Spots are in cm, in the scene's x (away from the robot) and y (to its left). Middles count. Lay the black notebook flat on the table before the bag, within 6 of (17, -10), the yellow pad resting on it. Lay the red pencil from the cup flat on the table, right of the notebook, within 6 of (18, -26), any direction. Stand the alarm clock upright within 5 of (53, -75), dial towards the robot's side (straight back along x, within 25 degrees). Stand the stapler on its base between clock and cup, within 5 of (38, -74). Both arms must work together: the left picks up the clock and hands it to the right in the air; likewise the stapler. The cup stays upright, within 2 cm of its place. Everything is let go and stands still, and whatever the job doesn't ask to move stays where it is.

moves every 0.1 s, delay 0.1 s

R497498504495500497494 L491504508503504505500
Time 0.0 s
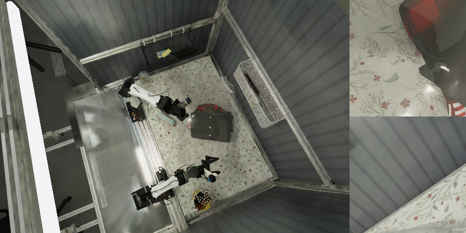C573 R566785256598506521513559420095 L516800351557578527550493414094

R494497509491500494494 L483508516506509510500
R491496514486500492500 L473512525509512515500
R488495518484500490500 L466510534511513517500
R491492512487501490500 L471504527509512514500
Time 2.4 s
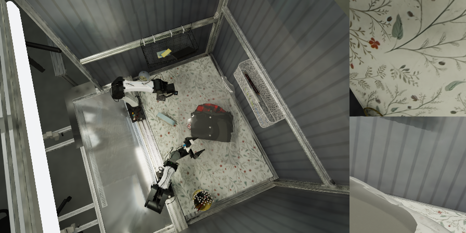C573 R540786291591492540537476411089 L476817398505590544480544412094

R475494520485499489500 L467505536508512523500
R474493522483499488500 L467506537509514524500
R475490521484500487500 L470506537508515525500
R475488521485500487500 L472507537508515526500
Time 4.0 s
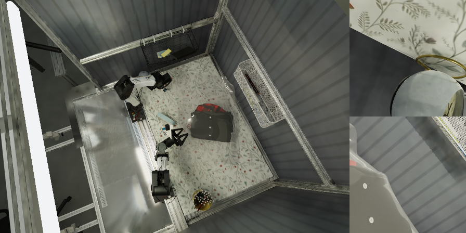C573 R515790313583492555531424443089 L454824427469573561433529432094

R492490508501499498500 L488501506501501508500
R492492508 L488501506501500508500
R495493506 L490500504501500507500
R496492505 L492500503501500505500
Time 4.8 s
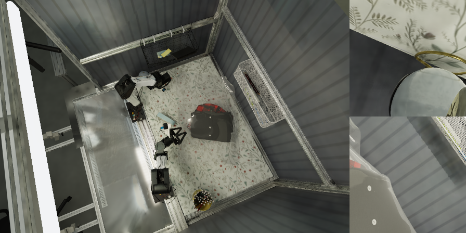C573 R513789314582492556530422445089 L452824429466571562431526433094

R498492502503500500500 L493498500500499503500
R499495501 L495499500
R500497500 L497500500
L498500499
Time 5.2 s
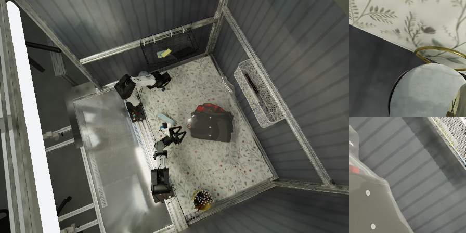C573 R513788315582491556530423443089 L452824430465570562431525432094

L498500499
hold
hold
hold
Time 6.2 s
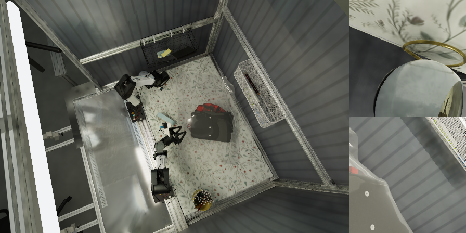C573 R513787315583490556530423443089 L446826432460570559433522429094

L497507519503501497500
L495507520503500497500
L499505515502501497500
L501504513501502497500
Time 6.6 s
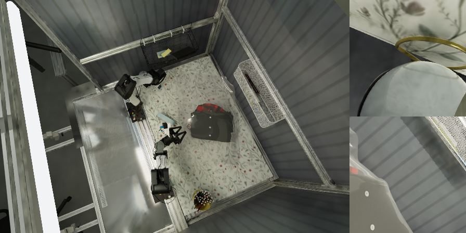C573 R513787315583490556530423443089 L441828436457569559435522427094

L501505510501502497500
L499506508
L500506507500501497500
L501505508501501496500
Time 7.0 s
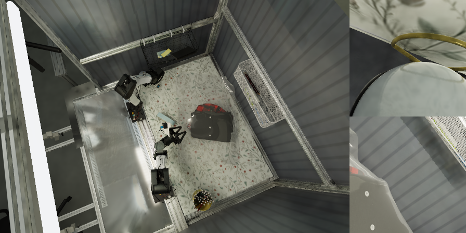C573 R513787315583490556530423443089 L439829438457568559435521427094

L502505508501500496500
L502506507501500496500
L504504506500501496500
L505503505501501496500
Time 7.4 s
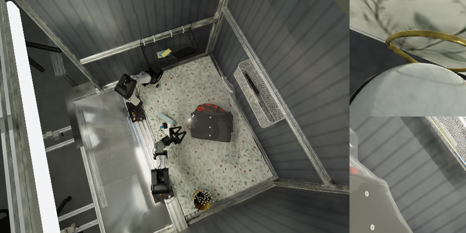C573 R513787315583490556530423443089 L437830439456568558436521426094

L507503504501501496500
L507503503501501496500
L507503503501501496500
L507502503501501496500
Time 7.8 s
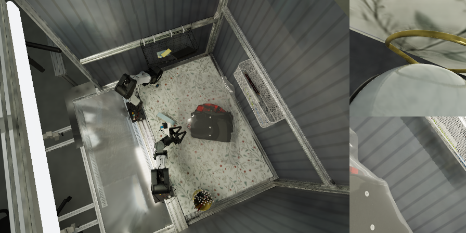C573 R513787315583490556530423443089 L437830440456568558436522426094

L506502503500501497500
L505502502
L503501501
L502499501
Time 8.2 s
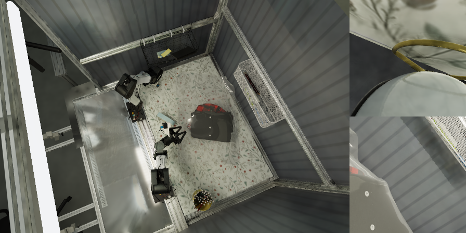C573 R513787315583490556530423443089 L438831440458569558436523427094

L502498501
L501498501
L501498501
L501498501
L501498501
L501498501
L500498501
L500498501
hold
L500499500501500500460
L500499500500500500460
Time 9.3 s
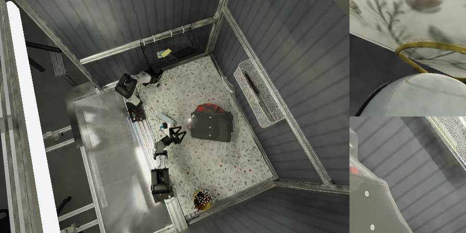C573 R513787315583490556530423443089 L438831440458570559436523427085

L500499500500500500460
L500504498500500498460
L500505498500500498460
L500505498500500498460
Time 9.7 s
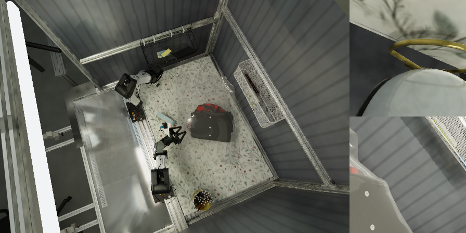C573 R513787315583490556530423443089 L438830441457568560435523428062

L500505498499500498460
L500505498
L500505498
L500505498
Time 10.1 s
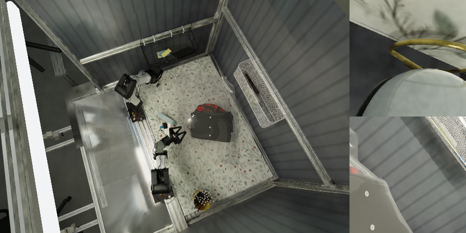C573 R513787315583490556530423443089 L438830441458568560435523428062

L501505498
L501505498
L501505499
L500505498
L500505499
L501505498
L501505498
L500505499
L500505498
L501505499
L505503484497497498490
L509501470495495497490
L508500466494494497490
L512497459490493492460
L512494455487491489460
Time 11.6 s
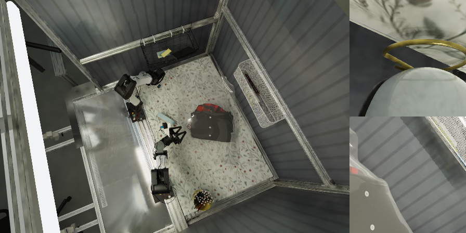C573 R513787315583490556530423443089 L441828436457568560438526426055

L514492454485491487460
L516486454484489486460
L517480456484487487460
L512480466488489491490
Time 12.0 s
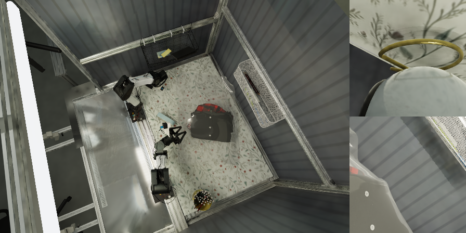C573 R513787315583490556530423443089 L448827423466583545448524418053

L512475469489488492490
L511472469489487493490
L508472476492490496490
L511472474492490496490
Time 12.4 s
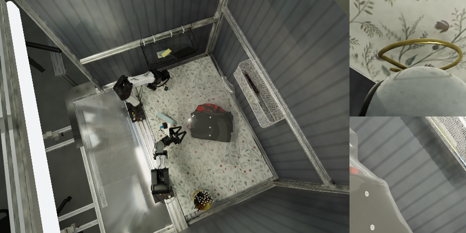C573 R513787315583490556530423443089 L455823416474591532460520411053

L511473471490488497490
L509475474491490498490
L512474473491489497490
L511474470490488497490
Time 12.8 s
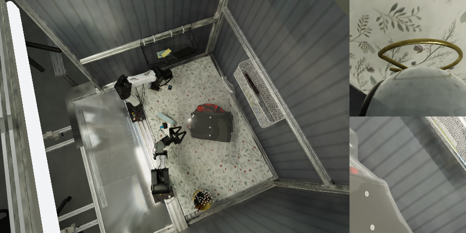C573 R513787315583490556530423443089 L462818408481596521471514405053

L511474472490489498490
L513474471490488498490
L514474468490488498490
L514475468490488498490
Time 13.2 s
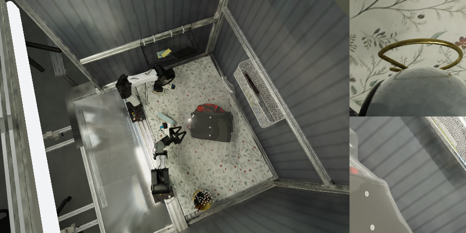C573 R513787315583490556530423443089 L469812400487599509483506402053

L516474467490488497490
L516474466490487497490
L517474466490487498490
L518474464490487498490
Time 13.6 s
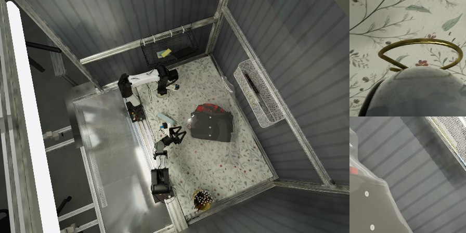C573 R513787315583490556530423443089 L477807391494600497494497400053

L519475465489487497490
L520475464489487497490
L512480474492490499490
L513480473493491499490
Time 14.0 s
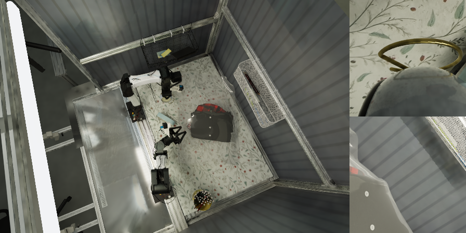C573 R513787315583490556530423443089 L486802380502599486505486401053

L516480472492490498490
L522477467491490496490
L517481474493492497490
L519481474493491496490
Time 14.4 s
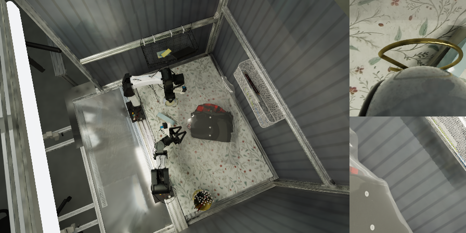C573 R513787315583490556530423443089 L492797370507597477514476404053

L522481473493490496490
L529478468492490494490
L524481475493492494490
L526481475493492494490
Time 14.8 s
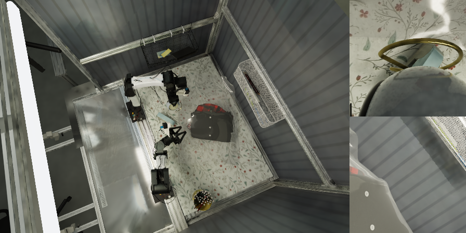C573 R513787315583490556530423443089 L498795363512595471521469407053

L528482473492491494490
L534480468491490493490
L527482474493493493490
L528481474493492493490
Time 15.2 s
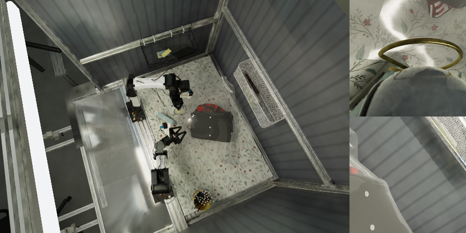C573 R513787315583490556530423443089 L506792353518592464529460413053

L531480473492491492490
L537478467491491491490
L530480474493493492490
L531479474492493491490
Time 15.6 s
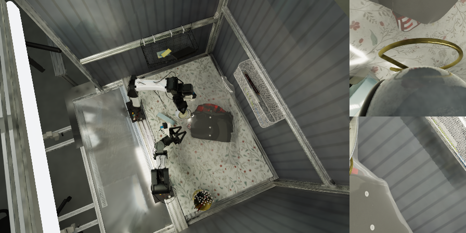C573 R513787315583490556530423443089 L512791346523589460534454418053

L533479472492492491490
L531479473492493491490
L533478471492494491490
L532477472492493491490
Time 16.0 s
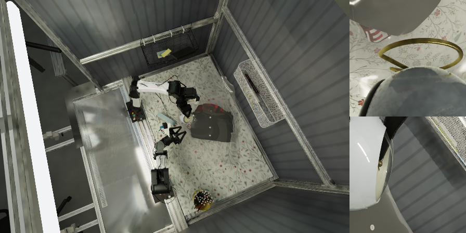C573 R513787315583490556530423443089 L520789338529585455539447425053

L530478474493495491490
L526479476494496491490
R507500506 L519481484496498491490
R513499512500498500500 L514481491498499492490
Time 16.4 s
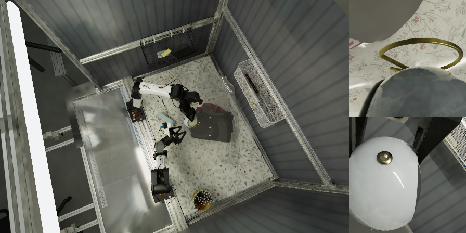C573 R513787315583490556530423443089 L525789332532582453542443430053

R518499517 L511481494499500492490
R520500519 L510482495500501492490
R512502516499497500500 L510482495500501492490
R510502515499496500500 L510482495500501492490
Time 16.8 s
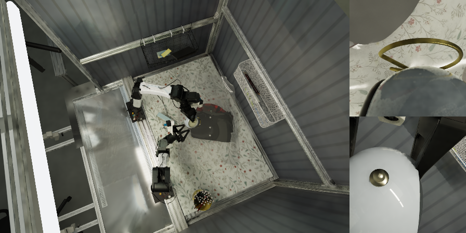C573 R520786319583490554529424442089 L526788331534581452543441431053

R509502513499497500500 L508484496500501493490
R511501513 L505491498500500495490
R508501511 L503497500
R507502509 L501500501
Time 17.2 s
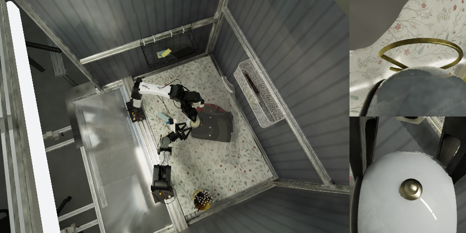C573 R522786321583490555529424442089 L528784329538578451539438431053

R506502508
R507501508 L499501502
R508501508 L499501502
R508501507500499500500 L499501501
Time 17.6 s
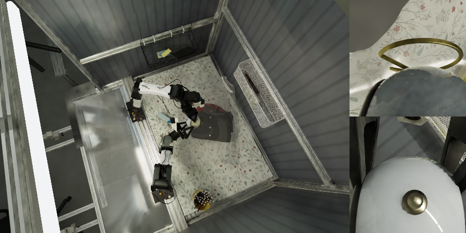C573 R525785323583490555529424442089 L528784329538578451538438431053

R506501506 L498501501
R503502506 L498501501
R501502504 L498501501
R501502503
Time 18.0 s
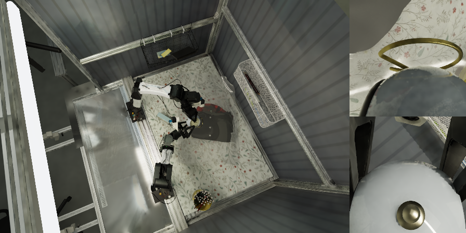C573 R526785324583490555529424442089 L528784330538579451539439431053

R501502503 L499498500
R501502503 L499498500
R501502503 L499498500
R500501502 L499498500
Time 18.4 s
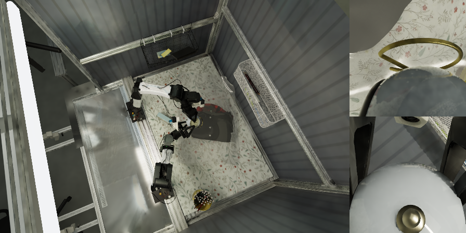C573 R527786324583490555530424443089 L528784330538579451539439431053

L499498500
L499498500
L499498500
L499498500
L499498500
hold
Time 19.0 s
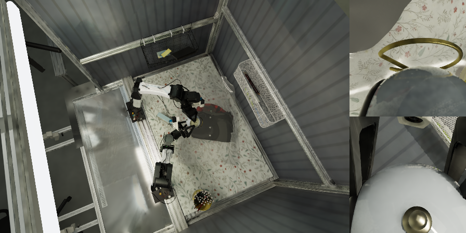C573 R527786325582490556530424443089 L528784330538579451539439431053

hold
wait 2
R500502498498504503500
R500504497496509505500
R499503498495511506500
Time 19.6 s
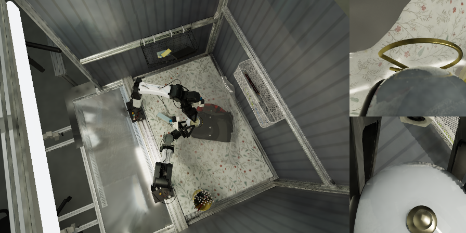C573 R527786325584492554530424443089 L528784330539578451539438431053

R497502497495512507500
R495500498496510506500
R495497499497508506500
R497497497498506504500
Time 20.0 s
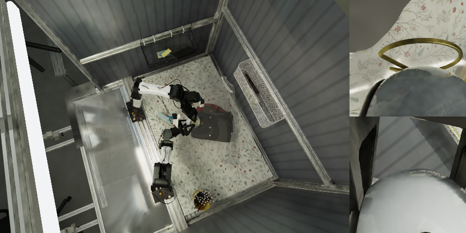C573 R527785326588498547529424442089 L528784330539578451539438431053

R497498496499504502500
R498500494499503501500
R497498495
R497498495
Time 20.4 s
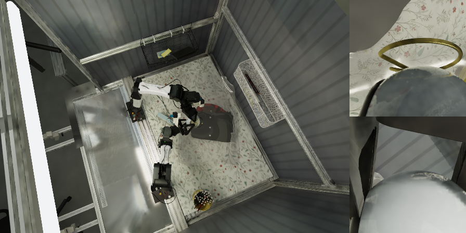C573 R527785326590501544529424442089 L528784330539578451539438431053

R497497496
R497496496
R499496497
R500496497
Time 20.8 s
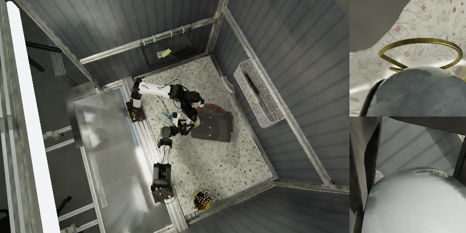C573 R526785326590501543529424442089 L528784330539578451539438431053

R500499498
hold
hold
hold
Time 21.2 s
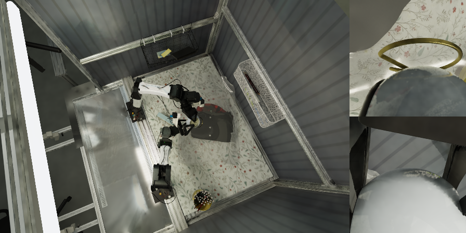C573 R526784325590500543528424442089 L528784330539578451539438431053

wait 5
R500501500500500500460
R500501500500499500460
R500500500500500500460
R500499500500500500460
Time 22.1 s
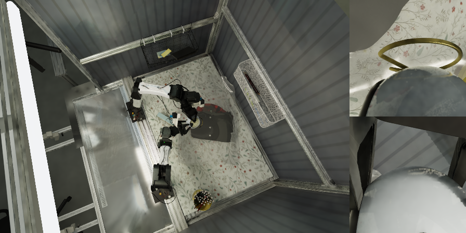C573 R526785325590501543529424442050 L528784329539578451538438431053

R500499500500500500460
R500499500500500500460
hold
hold
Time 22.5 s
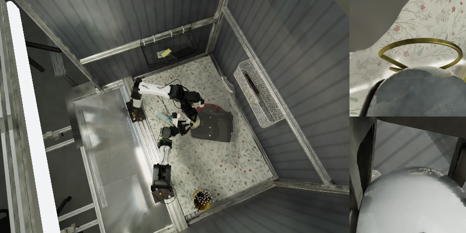C573 R526785325590501543529424442050 L528784329539578451538438431053

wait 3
L500501501501500501537
L500501501501500501537
L500501501501500501530
R500496500
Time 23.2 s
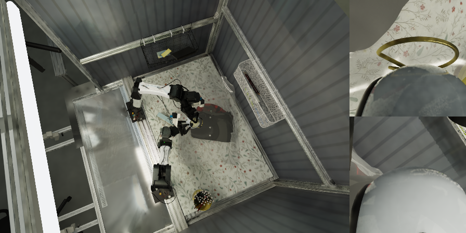C573 R526786325590502543529423444050 L528783329539578451538438431088

R500495500 L500502501
R500495500 L500503501
R500495500 L500503500
R500496500 L491494507501502502500
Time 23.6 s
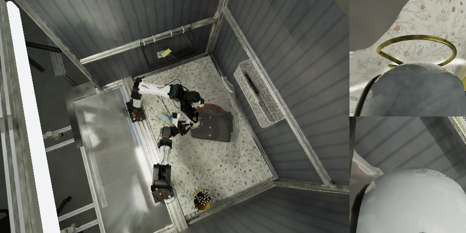C573 R526786325590502543529422444050 L528783330539578451539438431088

R500496500 L483484514501503503500
R500496500 L479475522501506499500
R500497500 L477471528501508496500
R500498500 L478476523501509496500
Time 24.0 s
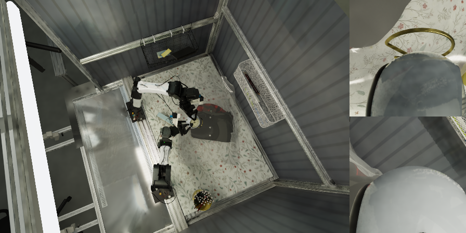C573 R526785325590501543529423443050 L525778334538579452537440429088

R500498500 L478484522502513491500
L478493523503518486500
R512501495501504503490 L476506528504521484500
R524504490501508507490 L477513530506523483500
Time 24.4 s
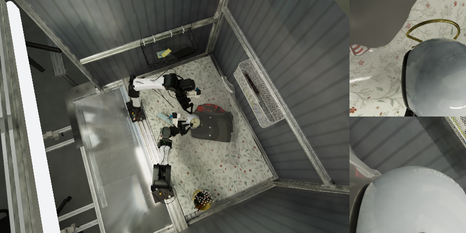C573 R526785325590501543529424442050 L519774344540578452525440424088

R523504491501508507490 L486509518504519485500
R532501487502511508490 L489510512503519485500
R535499486503513509490 L488511510503519485500
R537499484503513509490 L486513512503518486500
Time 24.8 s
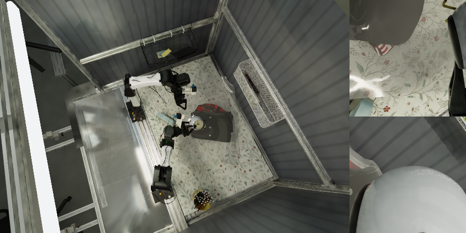C573 R532786322593506537529427438050 L514779353540577450506443418088

R540498481504515509490 L484513512503518485500
R540500478504515509490 L483514509503519484500
R538500479504515509490 L482514507503518485500
R539500477504516510490 L481515506503518485500
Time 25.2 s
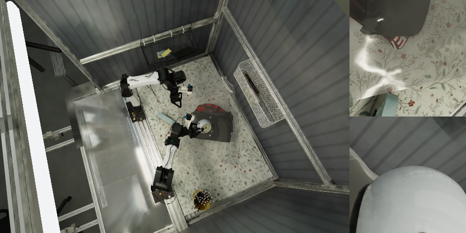C573 R547784315597512521524434429050 L507786359540575448486448415088

R538501476504516510490 L480516506503518484500
R536504477503515510490 L480516505503517485500
R536508475503515510490 L479517504503517485500
R537512475502516511490 L478517502503518484500
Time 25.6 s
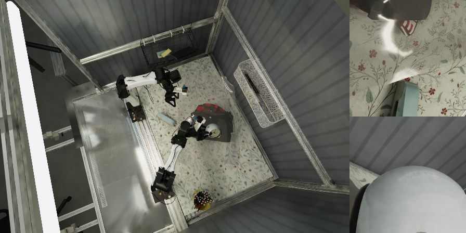C573 R558780307598517507516442420050 L500792363540574446469455416088

R534515477501515511490 L479517501502517485500
R535518476501515511490 L477518500503517485500
R534519473501515511490 L476519499503518484500
R531518474501515511490 L477518498502516485500
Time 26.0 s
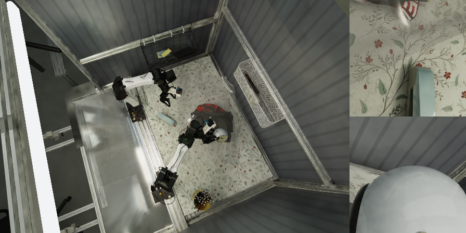C573 R568780301597524495509448415050 L493798365540573445455463419088

R531517472502516510490 L476519497502516484500
R531518471503516511490 L475521496502517483500
R527519472502515510490 L477519495501516485500
R528520469502516510490 L477520493502516484500
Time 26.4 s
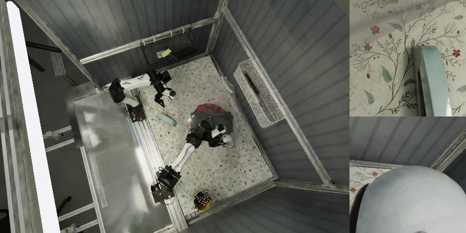C573 R579781291593532481497456410050 L484806367541571443439475425088

R527521467502517511490 L475521492502517483500
R524520471502516510490 L476520491501515485500
R524522467502517510490 L476520490501515484500
R523524465503518510490 L475522488501516484500
